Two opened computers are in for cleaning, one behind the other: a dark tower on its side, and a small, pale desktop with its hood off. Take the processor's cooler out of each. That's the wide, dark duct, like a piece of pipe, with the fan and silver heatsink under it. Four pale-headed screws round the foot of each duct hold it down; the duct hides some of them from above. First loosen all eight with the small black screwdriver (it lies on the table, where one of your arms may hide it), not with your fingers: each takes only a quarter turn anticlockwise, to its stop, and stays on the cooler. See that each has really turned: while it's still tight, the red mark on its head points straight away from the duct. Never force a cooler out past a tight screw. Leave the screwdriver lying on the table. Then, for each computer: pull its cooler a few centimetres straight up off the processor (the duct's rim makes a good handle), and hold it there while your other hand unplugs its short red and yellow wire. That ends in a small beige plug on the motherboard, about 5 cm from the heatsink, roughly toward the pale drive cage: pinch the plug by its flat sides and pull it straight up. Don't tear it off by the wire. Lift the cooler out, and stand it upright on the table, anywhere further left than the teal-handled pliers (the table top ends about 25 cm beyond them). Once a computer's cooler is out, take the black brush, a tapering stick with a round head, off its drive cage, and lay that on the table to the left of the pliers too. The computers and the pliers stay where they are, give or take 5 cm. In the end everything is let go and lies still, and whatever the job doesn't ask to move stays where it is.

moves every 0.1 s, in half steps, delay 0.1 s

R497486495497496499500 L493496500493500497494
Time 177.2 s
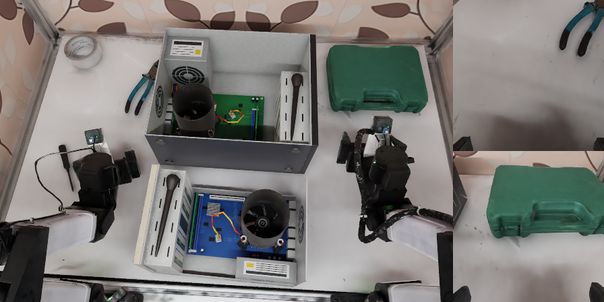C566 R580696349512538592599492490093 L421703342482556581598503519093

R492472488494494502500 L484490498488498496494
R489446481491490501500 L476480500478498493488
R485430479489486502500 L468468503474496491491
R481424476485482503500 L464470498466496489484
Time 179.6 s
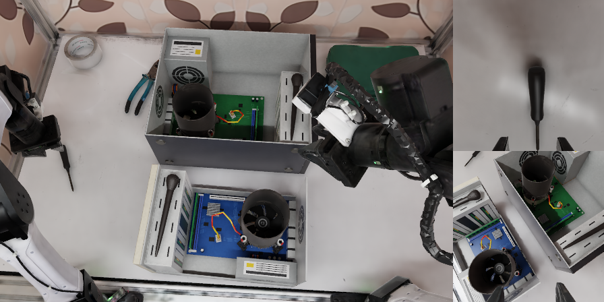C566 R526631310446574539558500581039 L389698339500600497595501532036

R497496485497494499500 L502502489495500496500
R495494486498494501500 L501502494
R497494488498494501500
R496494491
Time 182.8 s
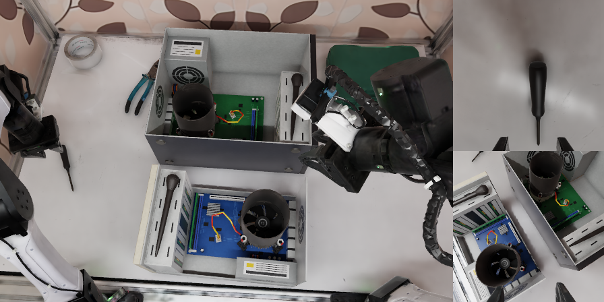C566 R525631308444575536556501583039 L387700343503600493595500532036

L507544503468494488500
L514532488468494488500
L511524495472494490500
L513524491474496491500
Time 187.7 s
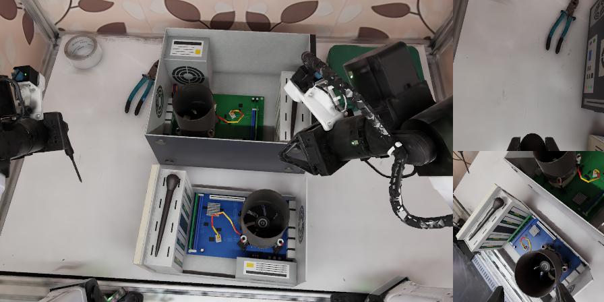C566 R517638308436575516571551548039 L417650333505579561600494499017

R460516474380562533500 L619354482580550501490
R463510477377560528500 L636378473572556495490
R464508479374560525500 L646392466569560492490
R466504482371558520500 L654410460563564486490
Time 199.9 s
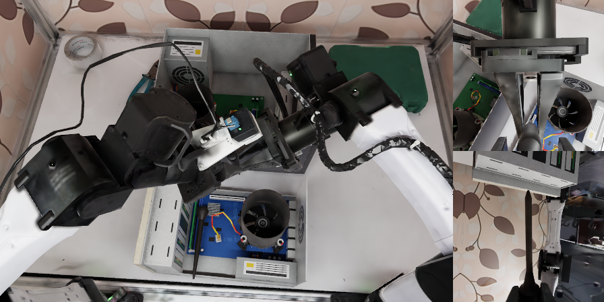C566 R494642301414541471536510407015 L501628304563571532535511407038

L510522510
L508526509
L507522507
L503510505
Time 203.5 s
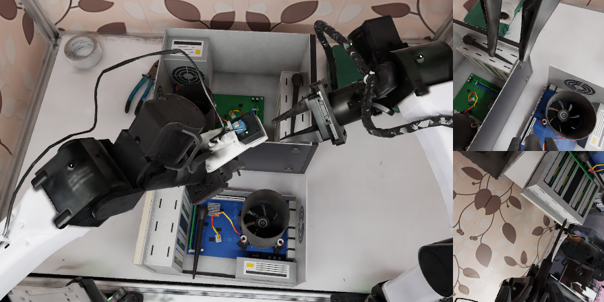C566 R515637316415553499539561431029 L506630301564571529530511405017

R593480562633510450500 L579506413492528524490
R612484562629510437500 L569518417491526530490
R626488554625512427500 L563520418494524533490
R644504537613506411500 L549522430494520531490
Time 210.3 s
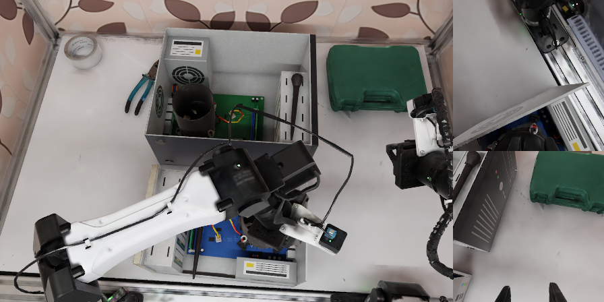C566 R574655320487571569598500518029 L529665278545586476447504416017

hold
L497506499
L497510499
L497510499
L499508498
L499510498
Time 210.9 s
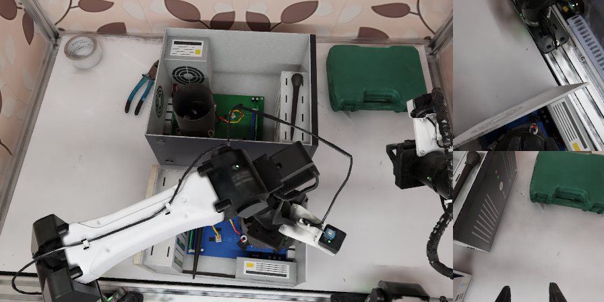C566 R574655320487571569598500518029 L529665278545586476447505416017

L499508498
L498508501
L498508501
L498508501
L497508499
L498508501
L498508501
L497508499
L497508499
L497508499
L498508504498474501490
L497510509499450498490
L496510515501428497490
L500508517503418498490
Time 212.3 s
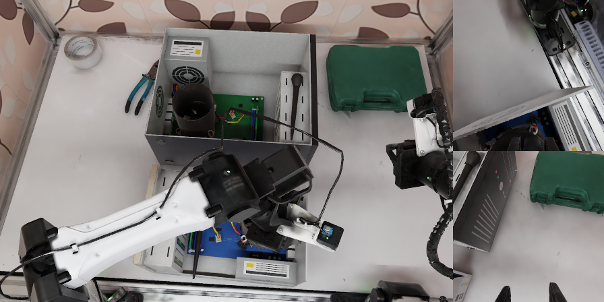C566 R574655320487571569598500518029 L528665279552584484461506408017

L498508518503412501490
L495508521502408499490
L492508520502406499490
L488508518501402497490
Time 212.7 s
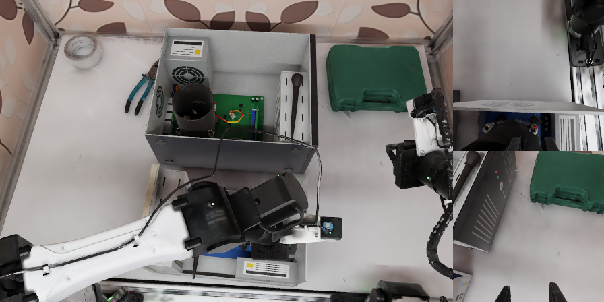C566 R574655320487571569598500518029 L529665280556583508500510400017

L487508516501402497490
L482508512499400496490
L481508511499402496490
L481508508499402496490
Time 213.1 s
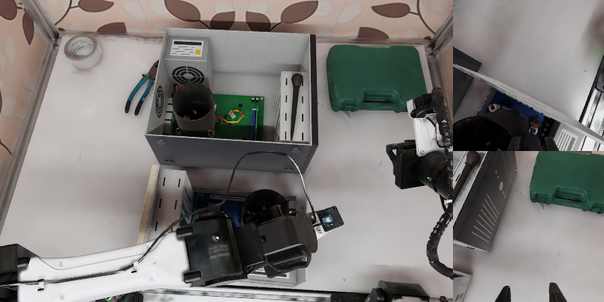C566 R574655320487571569598500518029 L528665282549580535543512411017

L485506503500404493490
L484506501500406493490
L483508497500406493490
L485508496499406491490
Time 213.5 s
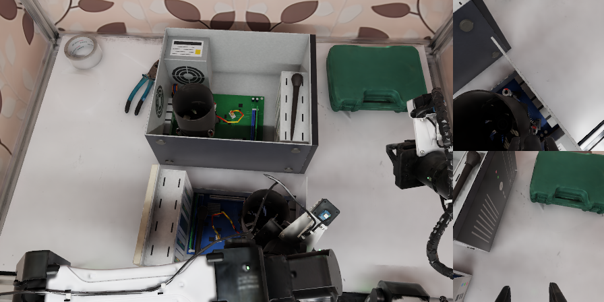C566 R574655320487571569598500518029 L527665283530578555578514439017

L487504495496418491490
L488502493495432489490
L486490497498450489490
L488480496498464489490
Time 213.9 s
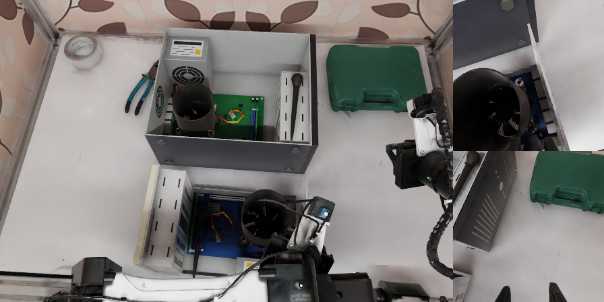C566 R574655320487571569598500518029 L526666283511577563594512469017

L493472493499476491490
L495462493498484494490
L494456492500486493490
L494452492500488493490
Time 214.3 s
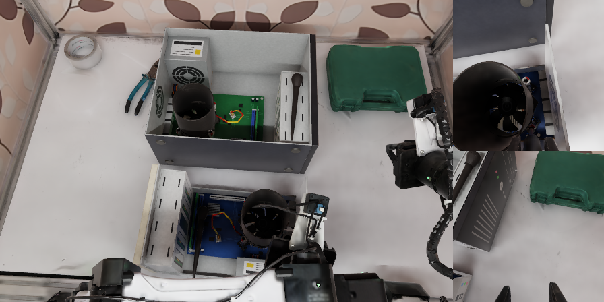C566 R574655320487571569598500518029 L525665283505577563597511479017

L493456493502490492490
L495464496503494493490
L493472500504496495490
L498472501504498495490
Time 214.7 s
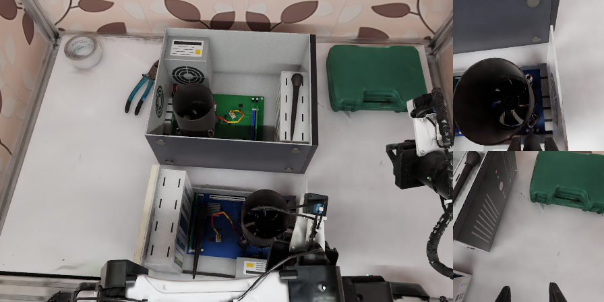C566 R574655320487571569598500518029 L525663282503578563598510482017

L501472502504500495490
L501470502504500495490
L501474502504500495490
L499482503
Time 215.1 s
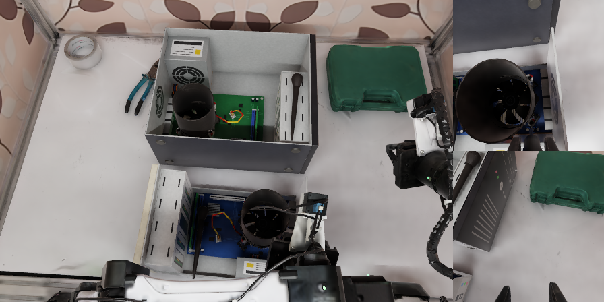C566 R574655320487571569598500518029 L525661282504578563598509482017

L499490503
L499492503
L501492504
L501494504
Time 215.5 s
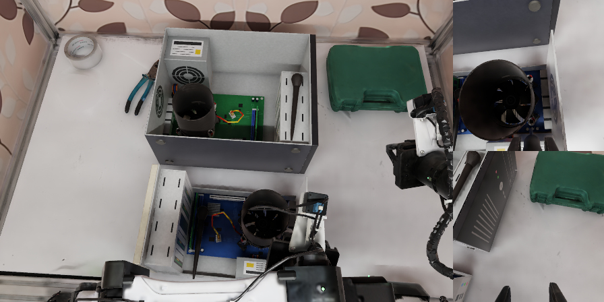C566 R574655320487571569598500518029 L525660281504578563598509482017

L499496503
hold
hold
hold
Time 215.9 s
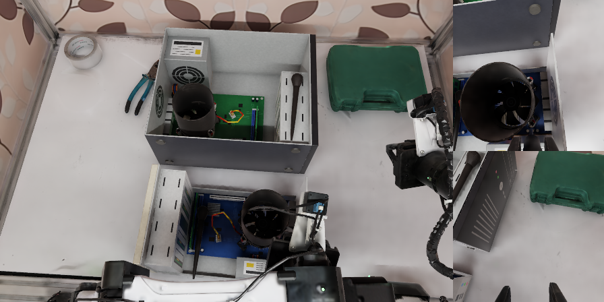C566 R574655320487571569598500518029 L525660282504577564598509483017

hold
L504494488499514498490
L506488474498526497490
L501486470498540497490
L497476471497548495490
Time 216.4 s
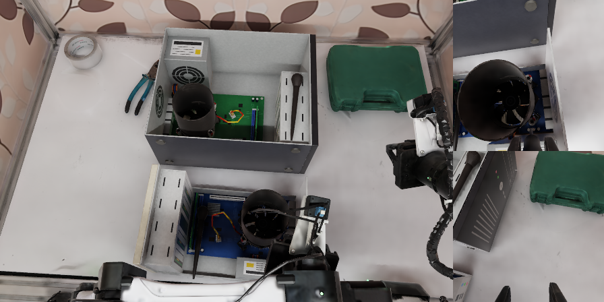C566 R574655320487571569598500518029 L524661279507577564596512475017

L493476476494556492490
L499480477493560490490
L500488471493568493490
L505490468493576493490
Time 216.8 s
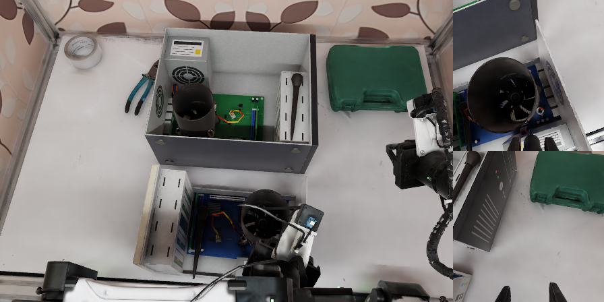C566 R574655320487571569598500518029 L519659277522577559586512451017

L501492470493588493490
L497490471492598491490
L489484481493608490490
L489480481495618489490
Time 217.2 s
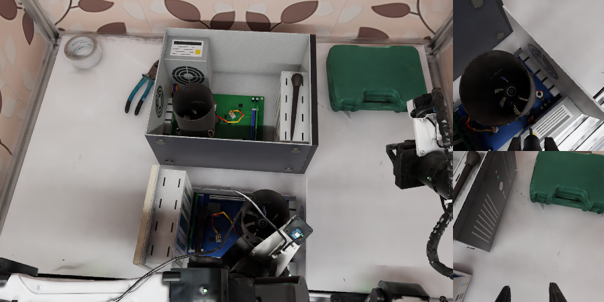C566 R574655320487571569598500518029 L513660275541581543561511421017

L488480479497626488490
L489482476497630488490
L489484481498626487490
L487484485499622484490
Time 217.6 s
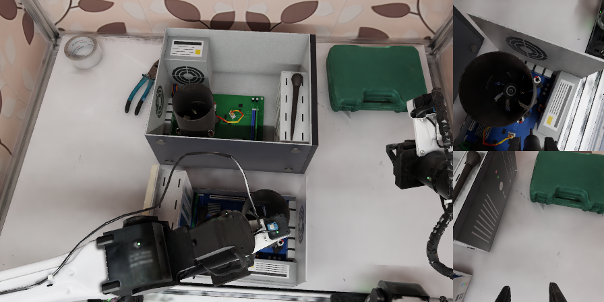C566 R574655320487571569598500518029 L507660279554582516516509402017

L484488484500610483490
L487486485500600483490
L507488488499582481490
L521488495498566482490
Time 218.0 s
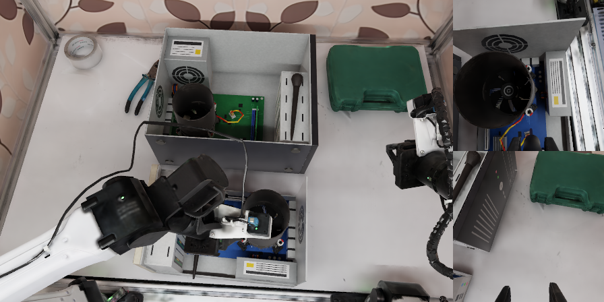C566 R574655320487571569598500518029 L502661282556583493476508403017

L524496493498548482490
L523498491496536481490
L518492488496524481490
L517488489495518482490
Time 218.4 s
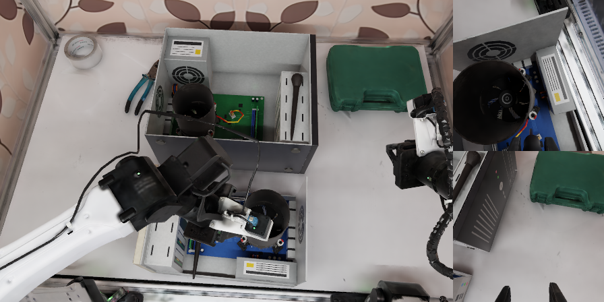C566 R574655320487571569598500518029 L503663282555582485461509408017

L517490489494514485490
L517490489493512486490
L515490490493510486490
L515490490493508486490
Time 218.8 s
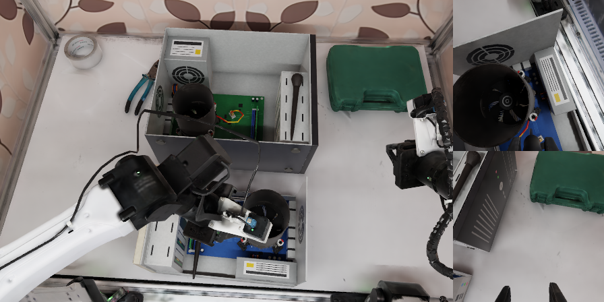C566 R574655320487571569598500518029 L504663282555582483459510409017

L513490491494508487490
L512494492494506492490
L507496493495504493490
L504498495
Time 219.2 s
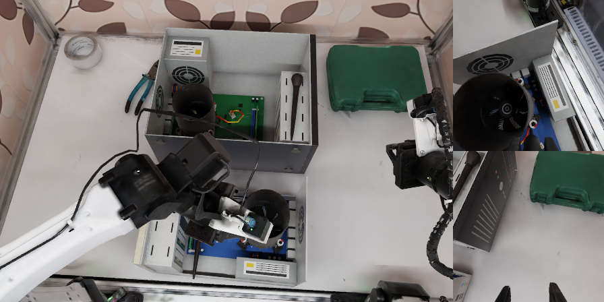C566 R574655320487571569598500518029 L505661281559578480456510410017

hold
hold
hold
hold
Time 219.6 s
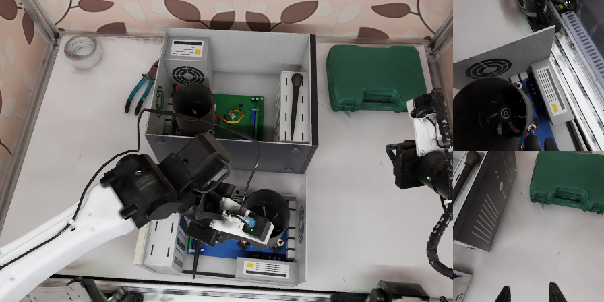C566 R574655320487571569598500518029 L506662281560577479456509411017

L501500502
L501500502498500501490
L501506502
L501510502
L501514502
L501518502
L501518502
L503516501
L502516499
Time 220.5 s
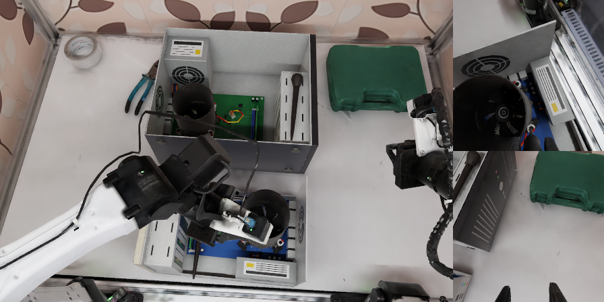C566 R574655320487571569598500518029 L505664281559578478456508410017

L502514499
L502510499
hold
hold
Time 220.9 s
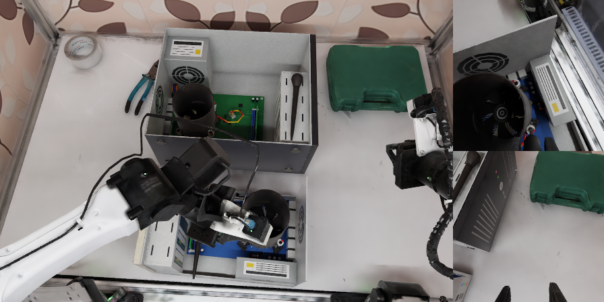C566 R574655320487571569598500518029 L506666281559578478456508411017

hold
L499500503498474497490
L500500507497450495490
L499500513494430495490
L498500518493418497490
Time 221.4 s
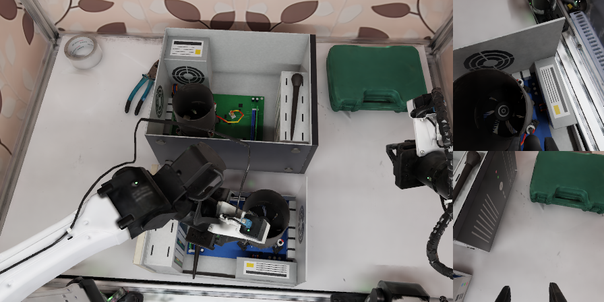C566 R574655320487571569598500518029 L505666281565575487470509405017

L497500521489412498490
L494500523489406498490
L490500524486404497490
L487500523488402496490
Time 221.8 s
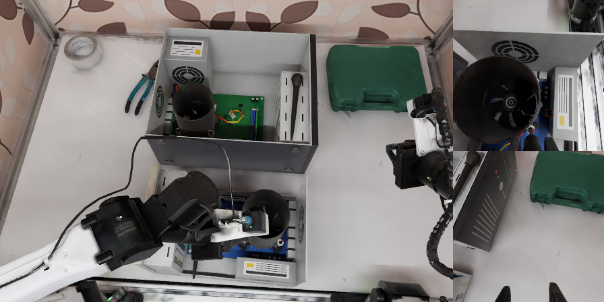C566 R574655320487571569598500518029 L505666282567574511508507401017

L483500521488400496490
L482500520488400496490
L478500517488398493490
L477500516488398493490
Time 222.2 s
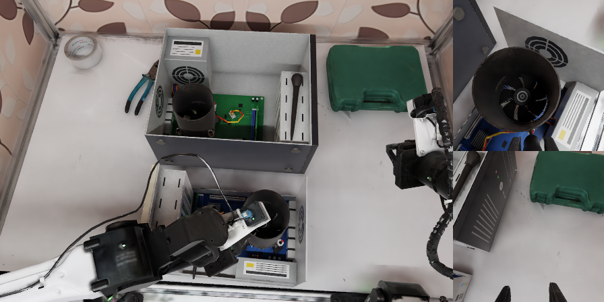C566 R574655320487571569598500518029 L505666283559573535549502413017

L477500513488400493490
L477500509489400495490
L477500506489402495490
L478500503491404494490
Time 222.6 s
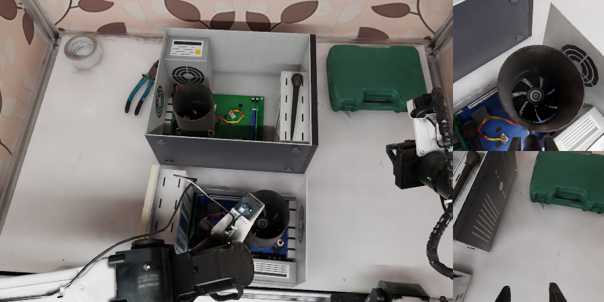C566 R574655320487571569598500518029 L504666285540574555582499442017

L478500500492404491490
L478500496493406490490
L481498496493418490490
L484496494496432491490
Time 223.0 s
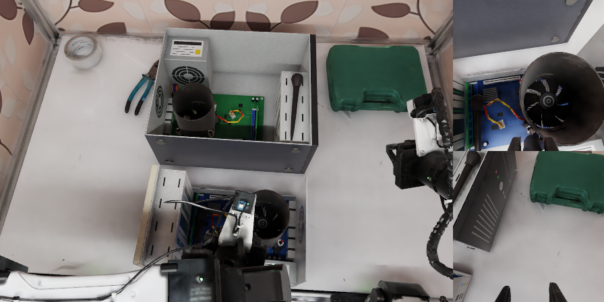C566 R574655320487571569598500518029 L502666285515575564598496482017

L486490493496450491490
L488484493498464494490
L490476492499476496490
L494466492499484496490
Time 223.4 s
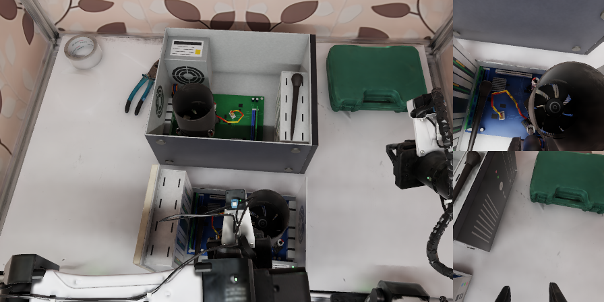C566 R574655320487571569598500518029 L501665285504576565600492503017

L492464491501486497490
L486466490503488501490
L481476496506490508490
L478484500507492510490
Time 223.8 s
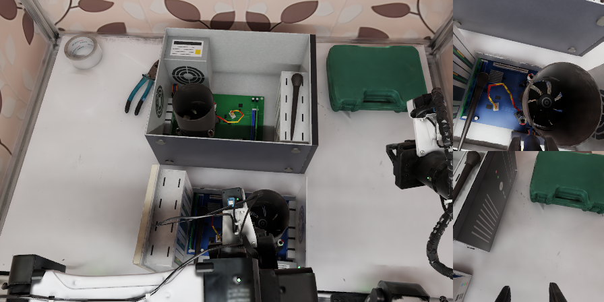C566 R574655320487571569598500518029 L502662283505578562599487508017

L482488502510496510490
L483486504508498509490
L486486505508498509490
L487486506510498508490
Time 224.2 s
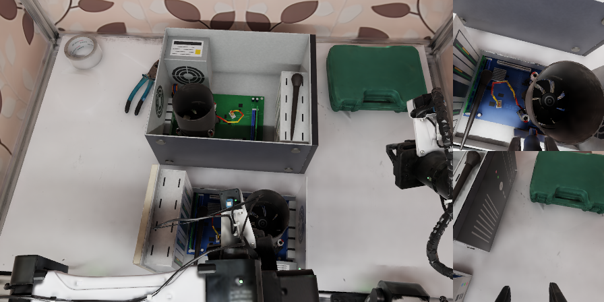C566 R574655320487571569598500518029 L501662283503579561599488510017

L487486506510498508490
L490490507509500506490
L494490509508500504490
L497494507
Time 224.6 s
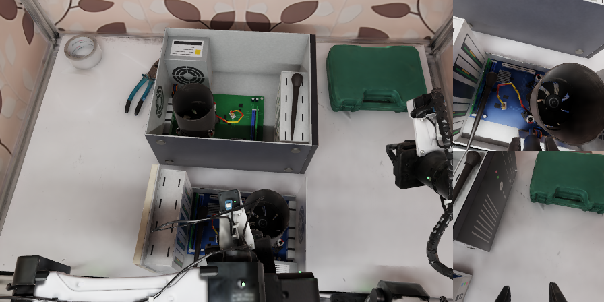C566 R574655320487571569598500518029 L500660283501577564599491510017

L501496504
hold
hold
hold
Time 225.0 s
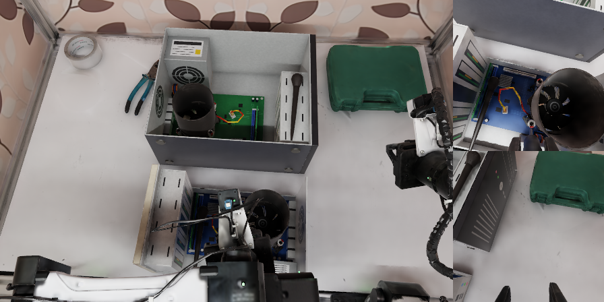C566 R574655320487571569598500518029 L500660284500576565599491510017

hold
L505500504500516500490
L507500507501532502490
L510498510503546501490
L511490512503552498490
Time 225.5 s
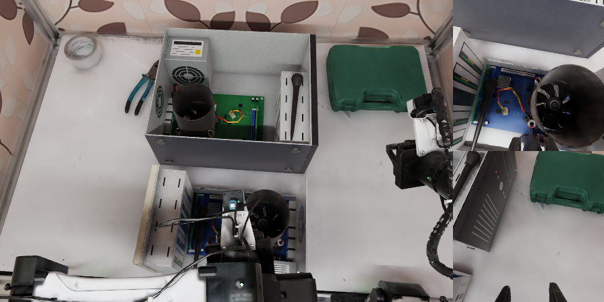C566 R574655320487571569598500518029 L500662284505576565600495499017

L512488511503540493490
L514496507500526493490
L516506502498514494490
L512512499497508495490
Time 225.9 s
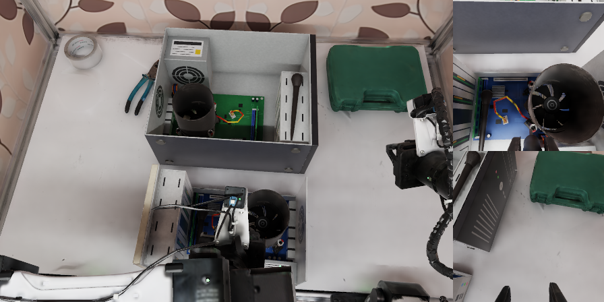C566 R574655320487571569598500518029 L501661285514574565599495484017

L507508500497506495490
L504506499497504495490
L503504501497502495490
L502504499494502495490
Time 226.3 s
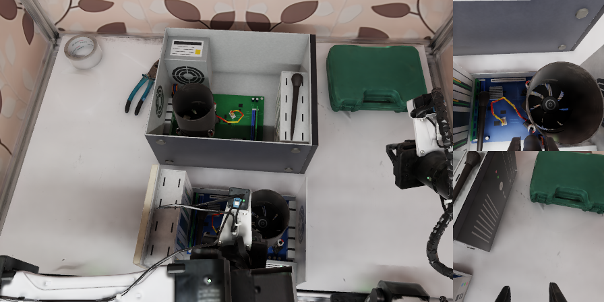C566 R574655320487571569598500518029 L502661285515574565598495483017

L500502500495502496490
L500502500495502496490
L500502500497502495490
L501500497497502495490
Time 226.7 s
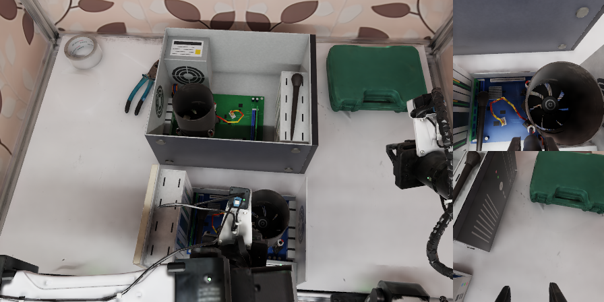C566 R574655320487571569598500518029 L502662286516575565598495482017

L501496497
L502496499
hold
hold
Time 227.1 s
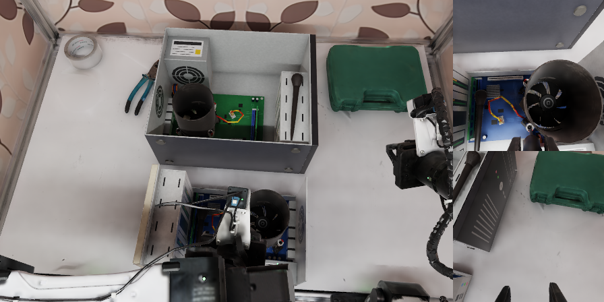C566 R574655320487571569598500518029 L502662285518575564598493481017

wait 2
L500504500
L501508502
L499512503498500501490
L499514503
L498516501
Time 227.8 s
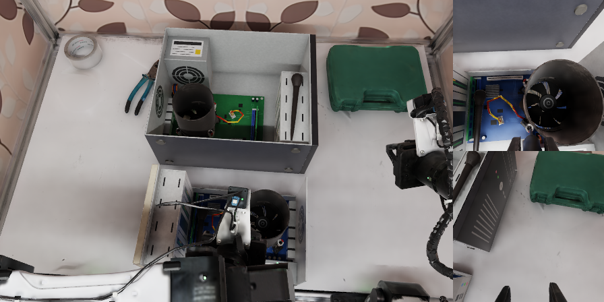C566 R574655320487571569598500518029 L502663286517576563598493482017

L498518501
L497514499
L500506500
hold
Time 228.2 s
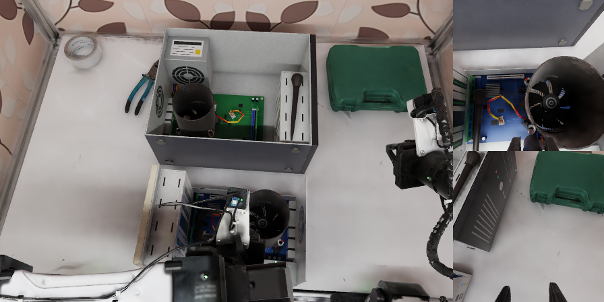C566 R574655320487571569598500518029 L501665286517576563598493482017

hold
hold
L502500499502522503490
L503498501507544503490
L506494498508562504490
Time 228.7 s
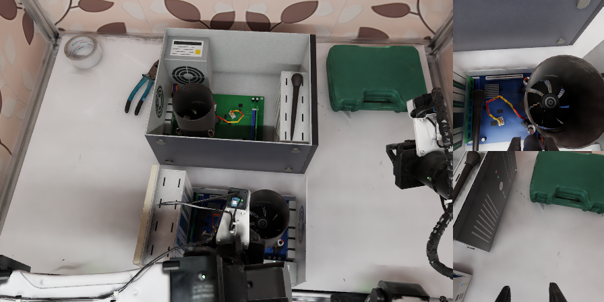C566 R574655320487571569598500518029 L502666286522575562596492475017

L511492498509572506490
L517496496510578510490
L520504494511582512490
L525508490510582510490
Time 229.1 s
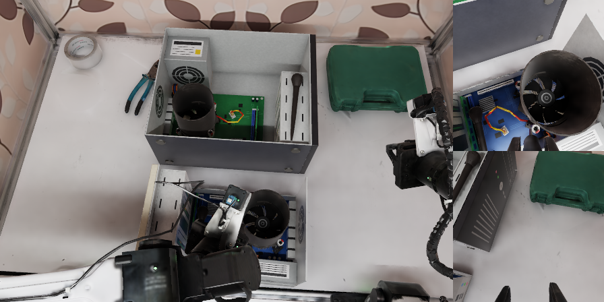C566 R574655320487571569598500518029 L500665287539575554583496445017

L531504486509582506490
L529500485506538498490
L523498487503494493490
L513496491498458489490
